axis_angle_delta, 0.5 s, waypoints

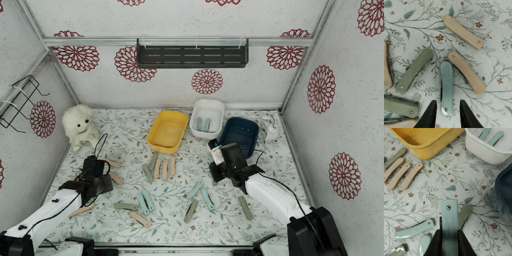R 315 -148 124, 56 36 -74, 50 -87 -4, 22. L 266 308 69, 51 17 -84, 31 -95 -1, 28. Camera -130 -62 893, 64 0 -77, 0 -100 0

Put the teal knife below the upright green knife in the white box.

right position: 19.6 3.6 2.2; rotation: 0.24 0.34 -0.91 27.0; gripper: 0.0
left position: 0.0 0.0 0.0; rotation: 0.32 -0.33 0.89 0.1; gripper: 2.7
